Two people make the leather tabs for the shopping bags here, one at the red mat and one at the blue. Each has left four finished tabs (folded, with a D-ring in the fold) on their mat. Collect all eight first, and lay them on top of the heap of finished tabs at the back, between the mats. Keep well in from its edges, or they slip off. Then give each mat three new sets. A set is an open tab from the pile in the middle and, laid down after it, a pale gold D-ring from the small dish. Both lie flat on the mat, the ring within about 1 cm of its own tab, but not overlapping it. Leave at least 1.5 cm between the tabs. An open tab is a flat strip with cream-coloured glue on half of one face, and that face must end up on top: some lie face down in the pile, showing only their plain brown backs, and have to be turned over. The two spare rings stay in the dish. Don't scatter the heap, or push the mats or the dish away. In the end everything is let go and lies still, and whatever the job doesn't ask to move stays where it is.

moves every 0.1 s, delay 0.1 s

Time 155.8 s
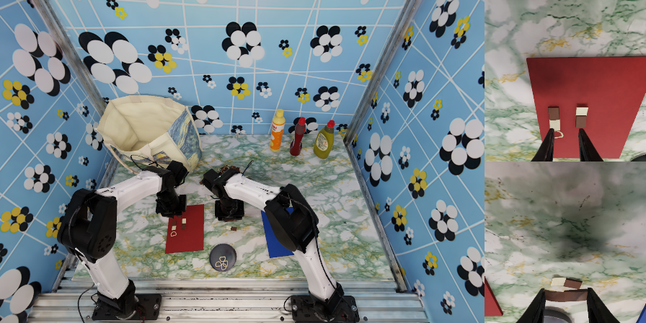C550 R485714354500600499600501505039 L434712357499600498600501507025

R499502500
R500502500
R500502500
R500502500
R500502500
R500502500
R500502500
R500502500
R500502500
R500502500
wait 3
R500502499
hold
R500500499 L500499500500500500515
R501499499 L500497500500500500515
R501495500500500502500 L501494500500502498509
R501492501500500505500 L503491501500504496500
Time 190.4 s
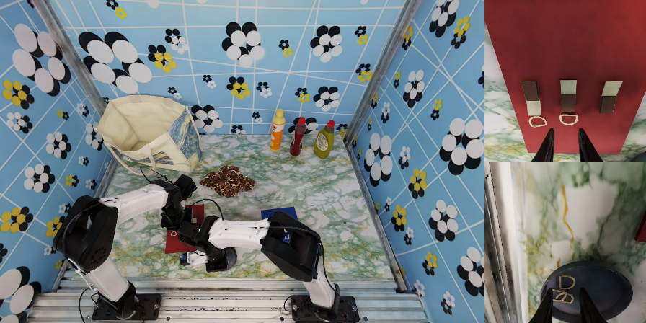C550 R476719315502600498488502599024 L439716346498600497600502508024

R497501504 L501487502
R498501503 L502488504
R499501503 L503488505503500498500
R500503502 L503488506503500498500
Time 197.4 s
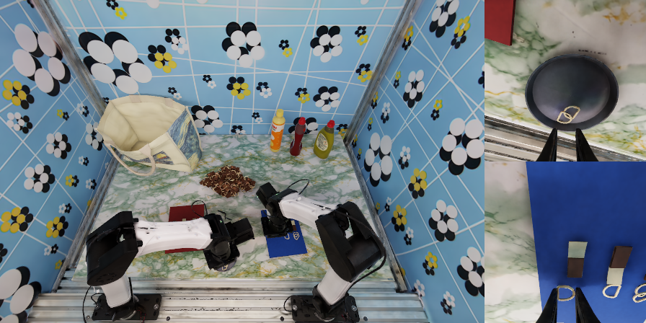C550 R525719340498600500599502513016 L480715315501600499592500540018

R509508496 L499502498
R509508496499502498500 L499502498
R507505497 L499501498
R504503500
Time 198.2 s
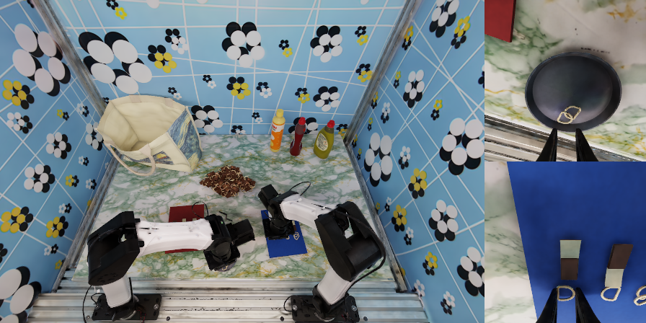C550 R527721339499600499599501511016 L480715314500600499591501541018

hold
R501500500500500499516 L499503501500498501500
R501499500500500499516 L499506502500495501500
R501494500500500499510 L499509503500493501500
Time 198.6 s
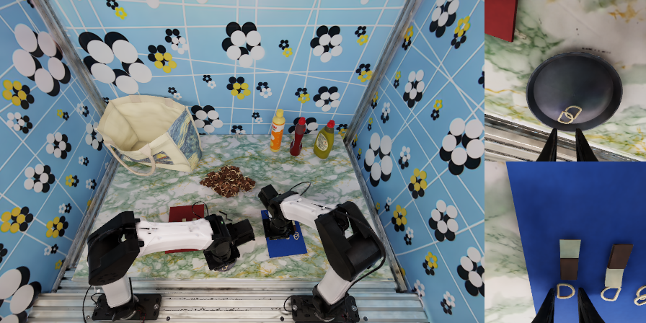C550 R527721339499600499599501511026 L479715314499600498591501542018

R501489500 L500510504500491500500
R508480502 L501508504501493499500
R515470505 L501505503501496499500
R531464511 L500504502
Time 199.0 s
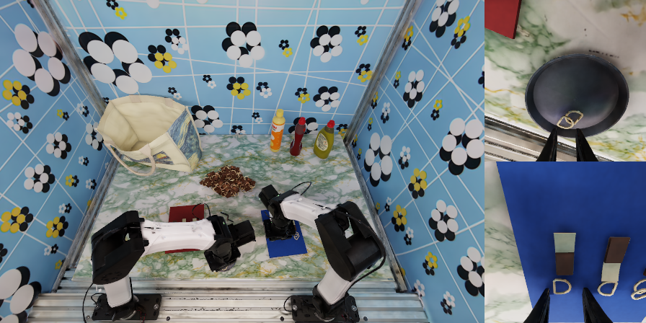C550 R529720338500600497600500509031 L480717314499600498588502547018

R545462512502498501500 L498505502
R559466512501496500500 L498505502
R565470510500494500500 L498505502
R562472509500491500500 L498505501
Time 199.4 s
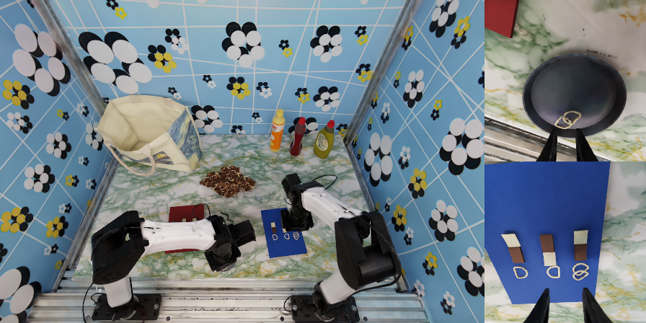C550 R545711342499600498600501503031 L480717315499600498588501548018

R557473509501490500500 L497504501
R541476508501489500500 L498505501
R529480506501489500500 L499506501
R513487502501490500500 L499507501
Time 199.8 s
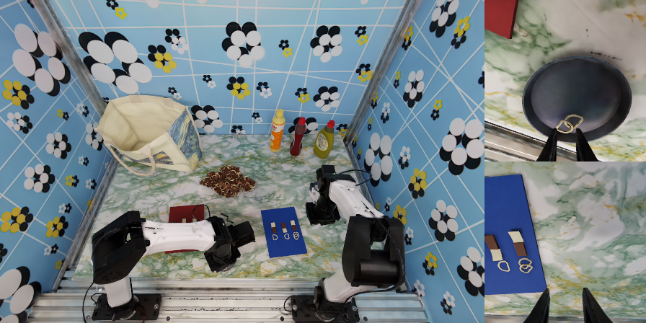C550 R564705346499600499600501503031 L480719314499600499588502548018

R504492500500492501500 L500508501
R500494500500494501500 L500505501
R499494501500496501500 L500502502
R499494502
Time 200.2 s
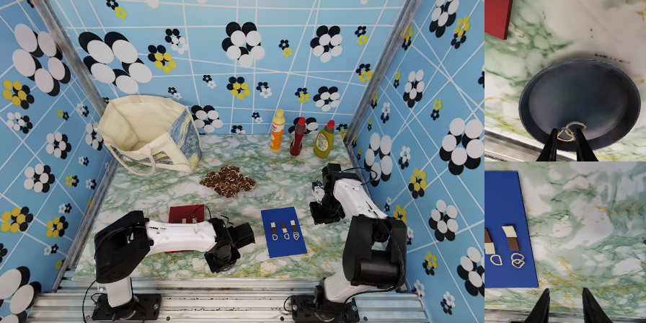C550 R566704345499600498600501509031 L479721314499600498588502548018

R499494502
R499494503
R499496502
R499498501
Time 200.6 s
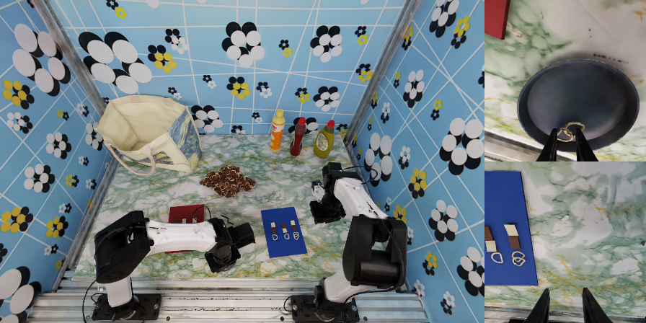C550 R566703346500600499599501511031 L480721315499600499588502548018

hold
hold
hold
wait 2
L500500500500500500481
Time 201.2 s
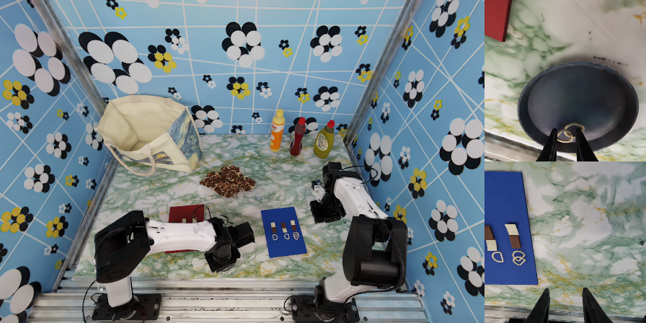C550 R566702346499600498599501511031 L479721315499600499587502548018

L500500500500500500481
L500500500500500500495
hold
hold
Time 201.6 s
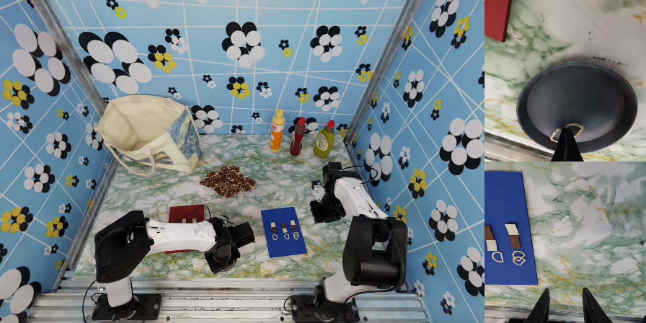C550 R566702346499600498599501511031 L479721315499600499587501548000

hold
L500492499
L500485499
L500478499
L501471500
L504473501
L504479501
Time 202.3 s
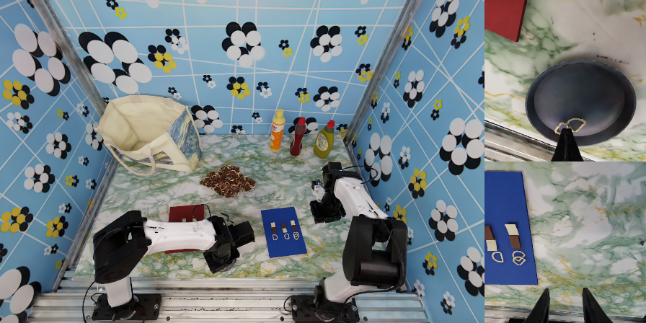C550 R566702346499600498599501511031 L479718315497600498587503548000

L502486500
L503489500
L504489501
L505490501
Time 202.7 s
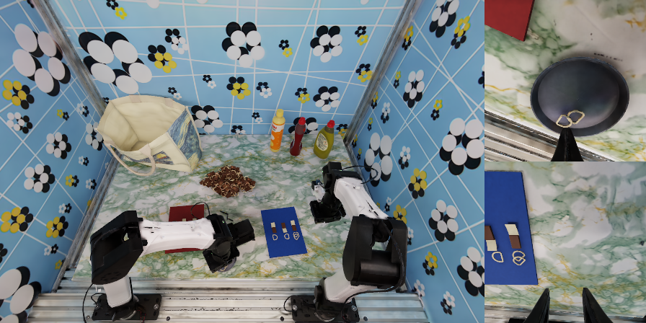C550 R566702346499600498599501511031 L478716315497600498587504548000

L504493500
L502497500
hold
hold
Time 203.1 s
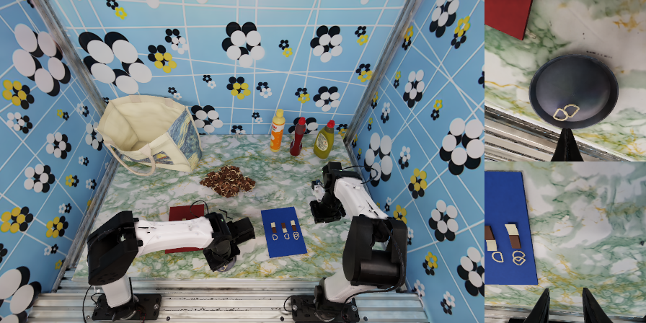C550 R566702346499600498599501511031 L479713315499600499587502548000

hold
L501500499500500500519
L501501499500500500519
L500501500500500500514
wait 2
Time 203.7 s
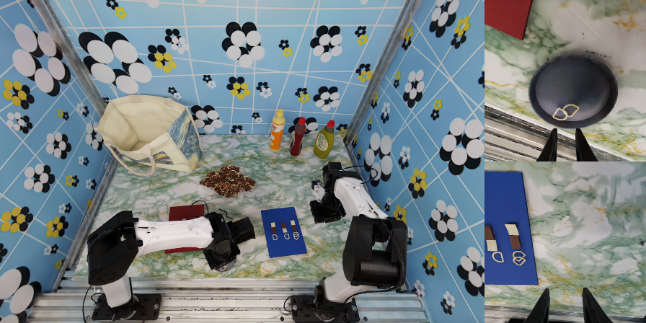C550 R566702346499600498599501511031 L479713315499600499587502549018

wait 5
L500502499500507500505
L499503498500514500505
L498504496500527500500
L497506495500538500500
L497507494500537500500
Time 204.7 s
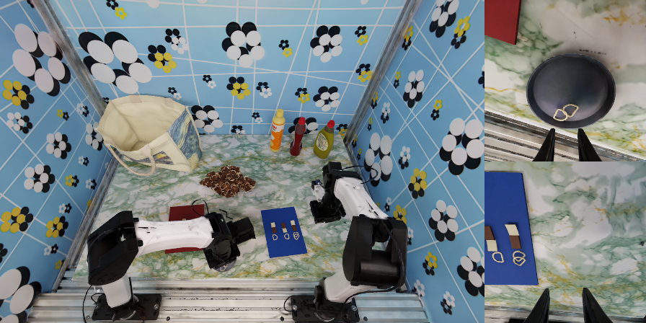C550 R566702346499600499599501511031 L479714315499600499593502537023

L498507495500533500500
L499505496500522499500
L500504498500514499500
L499503498500508499500
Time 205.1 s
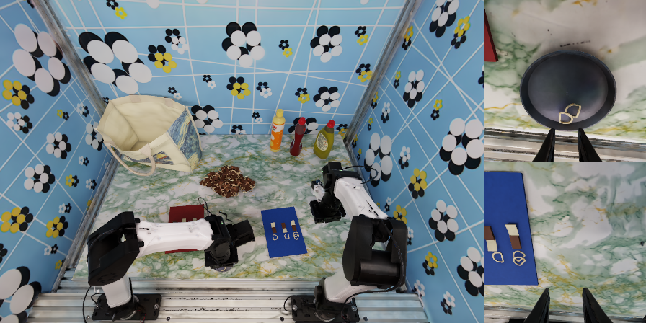C550 R566702346499600499599501511031 L479715314498600498599502511023

L500502498500505499500
L500502498500504500500
L499501498500503500500
L499501498
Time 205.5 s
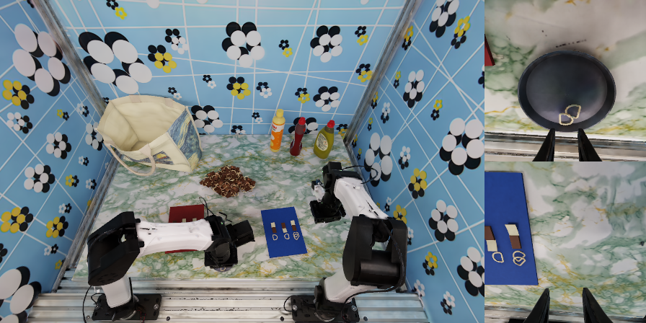C550 R566702346499600499599501511031 L479716314498600499600502507023

L499501498
hold
hold
hold
